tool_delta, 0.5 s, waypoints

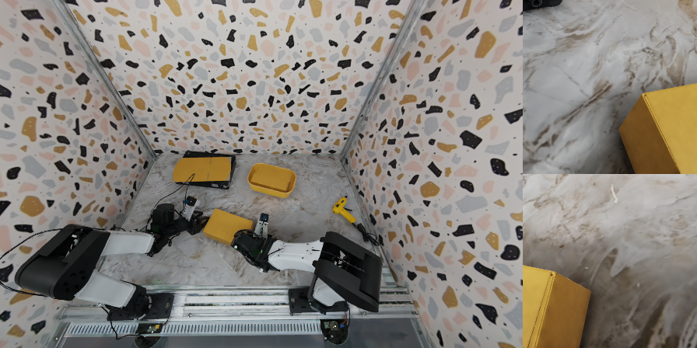R -5 750 293, -6 72 69, 97 19 -12, 51. L -242 743 372, 60 52 61, 78 -21 -59, 52. Camera 791, 1 77 64, 100 -2 0

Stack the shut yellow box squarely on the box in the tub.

R504485501504500504501 L495506503498498500499
